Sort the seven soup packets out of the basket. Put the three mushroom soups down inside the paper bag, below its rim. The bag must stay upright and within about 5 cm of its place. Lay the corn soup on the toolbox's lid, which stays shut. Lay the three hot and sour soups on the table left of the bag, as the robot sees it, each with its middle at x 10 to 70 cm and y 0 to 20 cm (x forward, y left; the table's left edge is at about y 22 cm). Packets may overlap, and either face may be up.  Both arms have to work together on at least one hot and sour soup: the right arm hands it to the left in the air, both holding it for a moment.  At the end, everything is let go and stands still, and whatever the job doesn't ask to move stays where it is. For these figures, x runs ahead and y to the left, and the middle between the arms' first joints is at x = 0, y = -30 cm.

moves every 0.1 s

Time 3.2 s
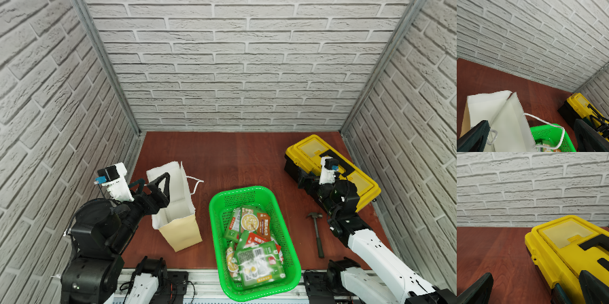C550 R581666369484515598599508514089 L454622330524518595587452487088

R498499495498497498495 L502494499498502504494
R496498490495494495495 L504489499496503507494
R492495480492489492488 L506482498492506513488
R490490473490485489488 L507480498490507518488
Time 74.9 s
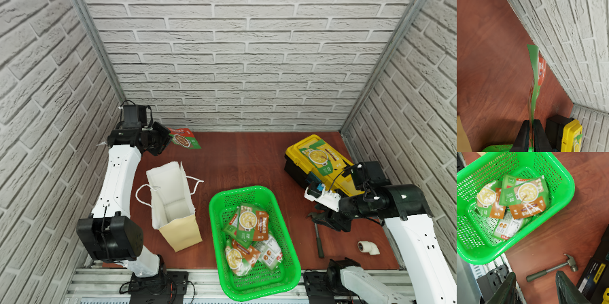C550 R571660320451584522542501591040 L449648390527568568553431549003

L470532525497486499500
L470532525498485499500
L466536528498483499500
L470533523497485499500
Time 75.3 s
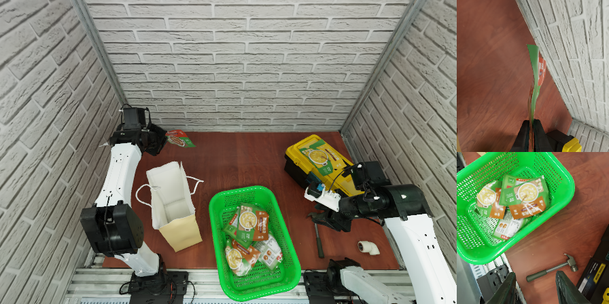C550 R571660320451584522543501591040 L441657396519570569544431558003

L471535523498485499500
L470536523499484499500
L467541526499483499500
L471536522498485500500
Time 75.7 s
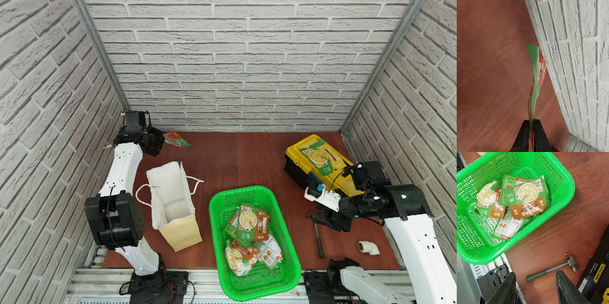C550 R571660320451584522542501591040 L434666402512571569534432564003

L471537521499485500500
L471538520500484500500
L468543522500483499500
L471538518499485500500
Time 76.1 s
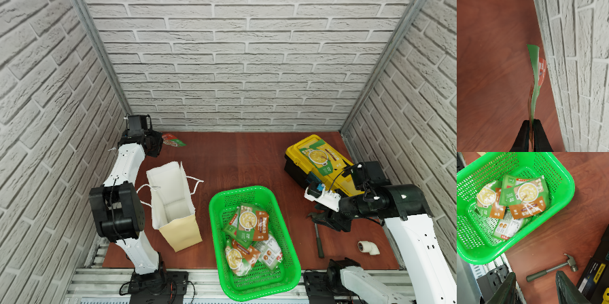C550 R571660320451584522542501591040 L430673407505571570526431568003

L472540516500485500500
L472540515501484500500
L472542515501483500500
L475538513500485500500
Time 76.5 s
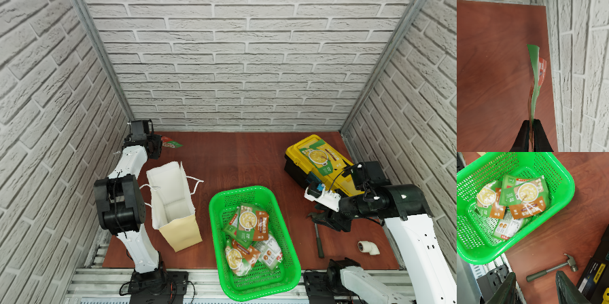C550 R571660320451584522543501591040 L424685412497572570515431571003

L478536509500488500500
L481531506500491501500
L483530504500492501500
L485528502499494501500
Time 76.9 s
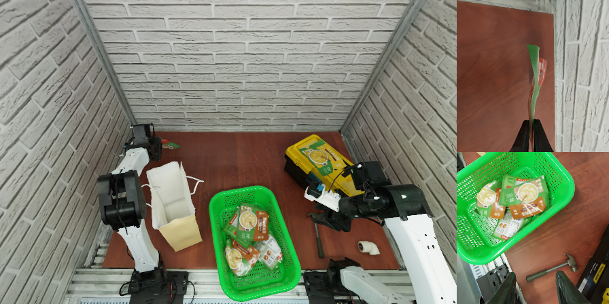C550 R571660320451584522543501591040 L422690414493571570511430571003

L487527501499495502500
L488525500499496502500
L488526499499496502500
L488526499498496501500
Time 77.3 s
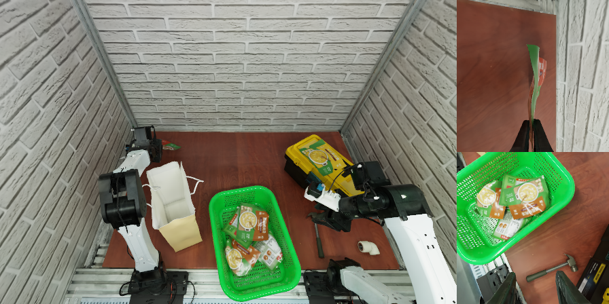C550 R571660320451584522543501591040 L421693414493570571510430570003

L489527498498496501500
L489526498498496502500
L489524497497497502500
L489521498497497502500
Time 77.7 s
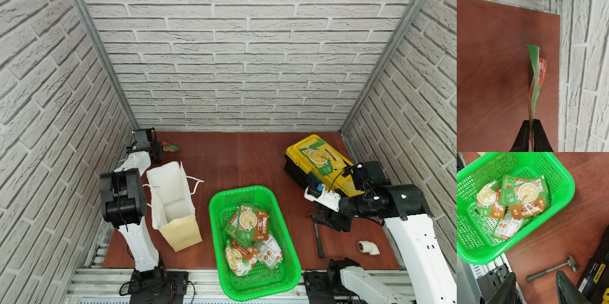C550 R571660320451584522543501591040 L421696414492570571509430571003

L490518498498497502500
L490517497498497502500
L490517497498497502500
L490517496497497502500
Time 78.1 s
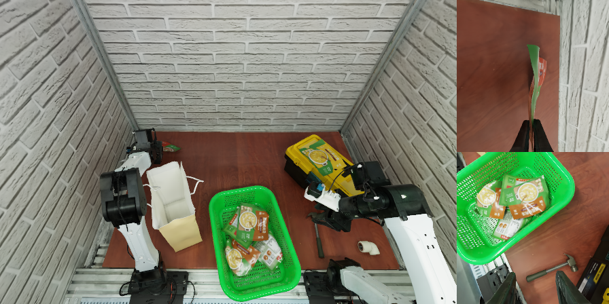C550 R571660320451584522543501591040 L420697415491570571509430570003

L491516496497497501500
L494511497
L497508498
L499507498
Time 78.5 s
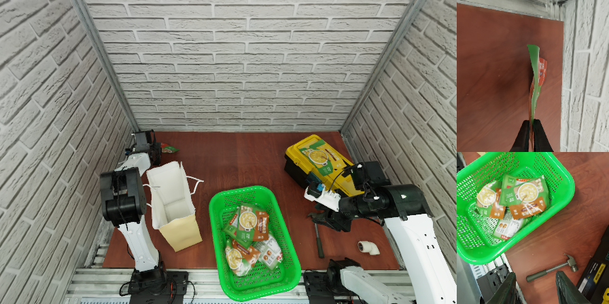C550 R571660320451584522543501591040 L418699414489570571508430571003

L500507498
L501507498
L501507498
L501506498
L500506498
L500506498
L501506498
L501506498
L500505498
L500505498
L500505498
L501505498
L501505498
L501505498
L500504498
L500504498
L501504498
L501504498
L501504498
L500504499
L500504499
L500504499
L501503499
L501503499
L501503499
L500503499
L500503499
L500503499
L501503499
L501503499499501500520
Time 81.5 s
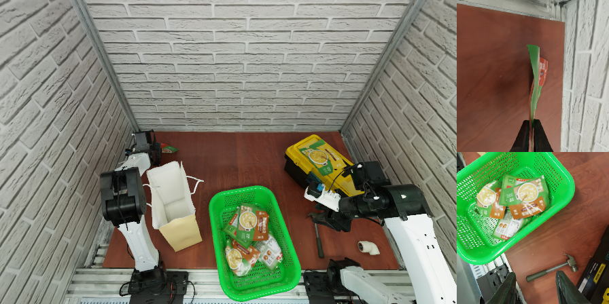C550 R571660320451584522543501591040 L418699414489570570508430571003

L501503499499501500520
L501500501500501500520
L502495506503502500508
L500484501505502500505
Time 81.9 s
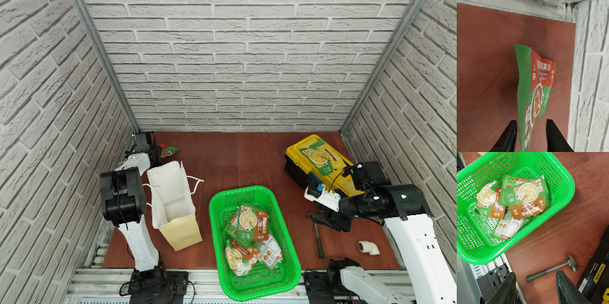C550 R571660320451584522542501591040 L417702412488574566507434575029

L497475494505502500500
L495464488505502500500
L492452483505502500500
L493432482506505501500
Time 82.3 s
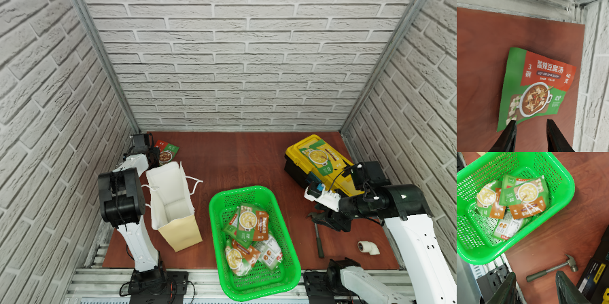C550 R571660320451584522542501591040 L415704407489578562507439579030

L496429490509505501500
L499427499512505502500
L499414500514508503500
L500421502514507503500
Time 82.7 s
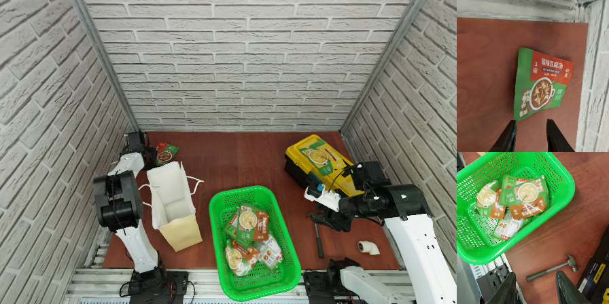C550 R571660320451584522542501591040 L414699403491580559510442581030

L499425503514505502500
L505419497514511505500
L507426498513511504500
L505429499514509504500
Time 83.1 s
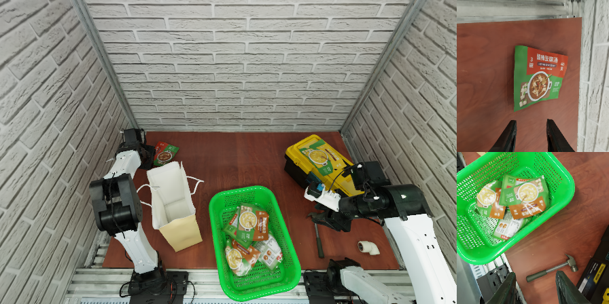C550 R571660320451584522542501591040 L415693401494581559517443580030

L507420495515513505500
L506426496515511505500
L505428498515509504500
L509421493515513506500
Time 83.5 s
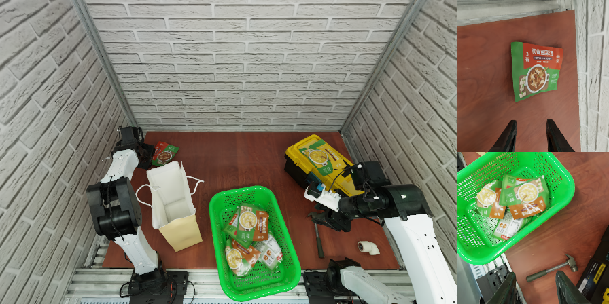C550 R571660320451584522542501591040 L417689399498581559525444579030

L508426495515511505500
L513417487515517507500
L510422491516513506500
L507429494515510505500
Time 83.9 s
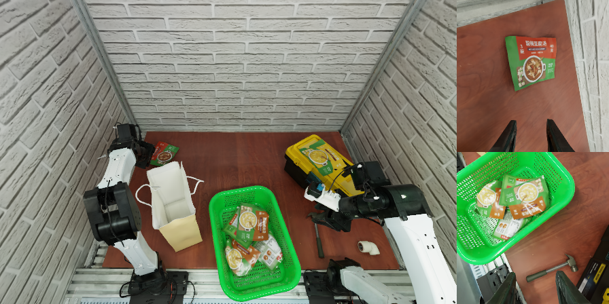C550 R571660320451584522542501591040 L419682396502581559535444575030

L511426488515514506500
L517420479515519508500
L515422481516517507500
L511427488517512506500
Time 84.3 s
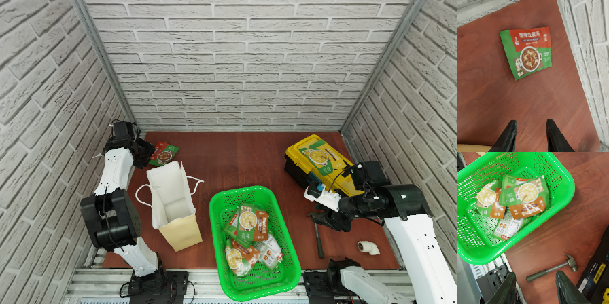C550 R571660320451584522542501591040 L422676392507580559547445569030

L514427485517515507500
L520426477516520509500
L518427479516517508500
L513430485517512506500
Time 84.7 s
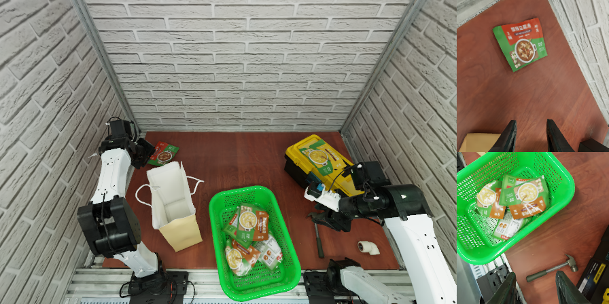C550 R571660320451584522542501591040 L425671388511581558558447562030

L517430481518514507500
L524429473517520509500
L522432476517517508500
L526426472519520509500
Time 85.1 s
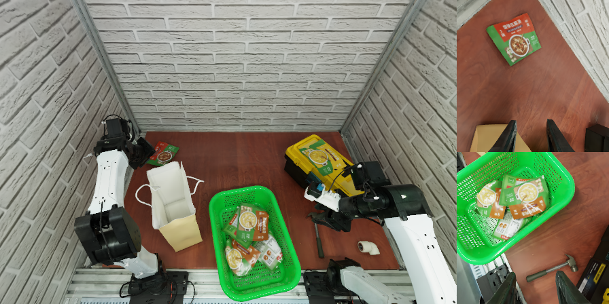C550 R571660320451584522542501591040 L428664383514579559569449552030

L520435479518515507500
L526434473517519508500
L531431467518522509500
L528435471518519508500
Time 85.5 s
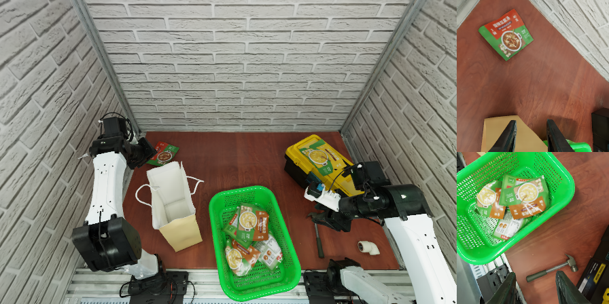C550 R571660320451584522542501591040 L432657378519579559579452539030

L531432466519521508500
L533434463520523509500
L529441469518519507500
L531441465519520507500
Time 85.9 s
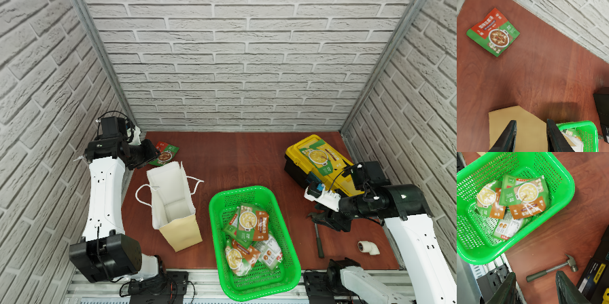C550 R571660320451584522542501591040 L438651371524577559587456522030

L526445469518516505500
L529444463519519506500
L533442458520522507500
L528446464519518505500
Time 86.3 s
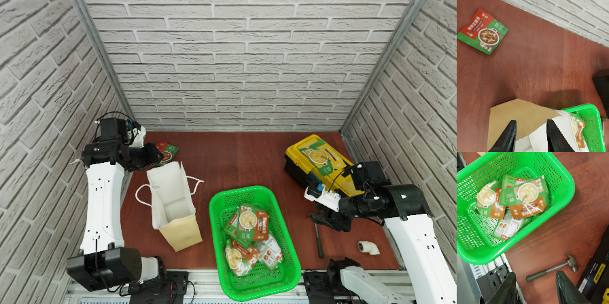C550 R571660320451584522542501591040 L444646365528577558592461507030

L525449469518515504500
L526453465518516504500
L531453457519520505500
L530452457519519505500
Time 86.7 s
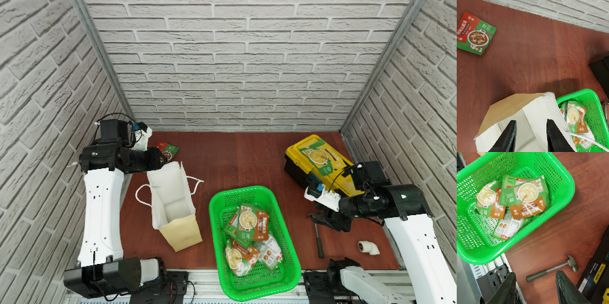C550 R571660320451584522542501591040 L448643360532576556593464495030

L532453452521521505500
L533456449521523505500
L529461454519520504500
L529466450519521503500
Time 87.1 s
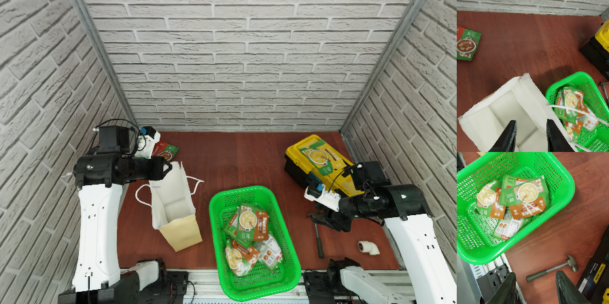C550 R571660320451584522542501591040 L456638349538574555592472473030

L530470448519523503500
L527473452517520502500
L528477449518522502500
L527481447518523502500
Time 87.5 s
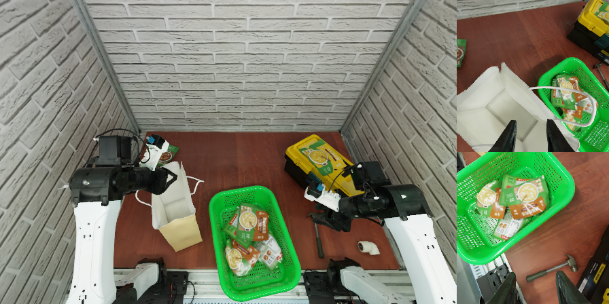C550 R571660320451584522542501591040 L461636341544573553588478458030

L524482451517520501500
L523483448517521500500
L523485446518523499500
L521487451516521498500
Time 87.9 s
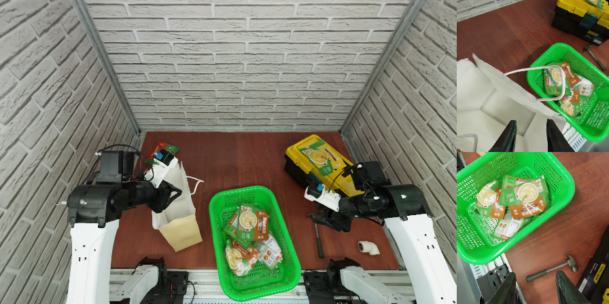C550 R571660320451584522542501591040 L467639328551572548578485439030

L520487452516521498500
L518487455516519497500
L517488456516518496500
L515488460515516496500
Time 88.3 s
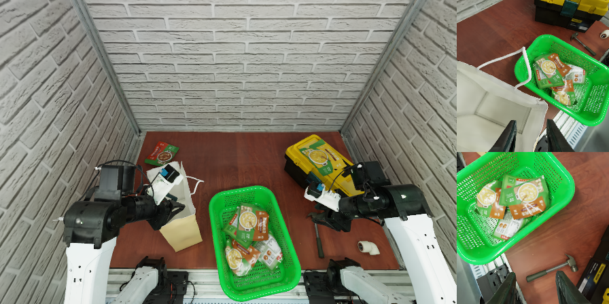C550 R571660320451584522542501591040 L470641319557570543568490427030

L513485466514513495500
L512485469514512495500
L510485471513510495500
L510485471513510494500
